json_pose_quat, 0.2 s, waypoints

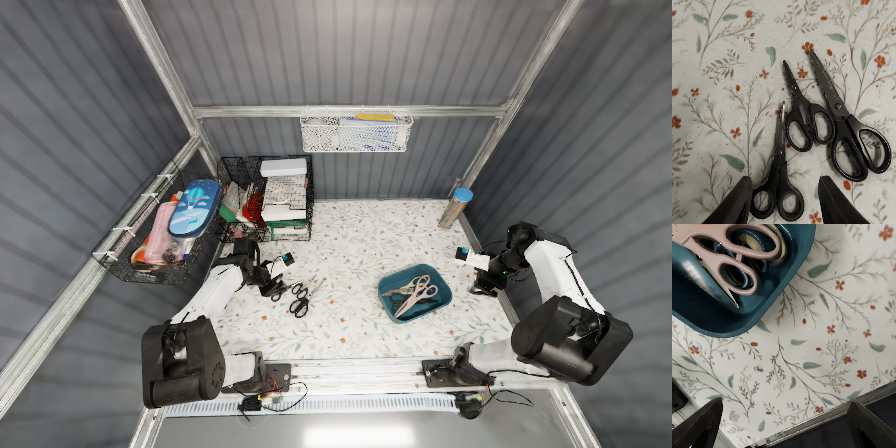R 240 -404 135, 9 15 -98, 85 -53 0, 89. L 275 251 84, 24 -45 -86, -88 -47 0, 47. Camera -51 59 798, 63 -1 -77, -2 -100 -1
{"right": {"position": [0.240, -0.404, 0.135], "rotation": [0.044, -0.872, -0.481, -0.077], "gripper": 0.089}, "left": {"position": [0.275, 0.251, 0.084], "rotation": [0.136, 0.828, -0.494, 0.229], "gripper": 0.047}}

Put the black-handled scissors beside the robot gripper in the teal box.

{"right": {"gripper": 0.090}, "left": {"position": [0.277, 0.253, 0.075], "rotation": [0.134, 0.826, -0.498, 0.227], "gripper": 0.046}}
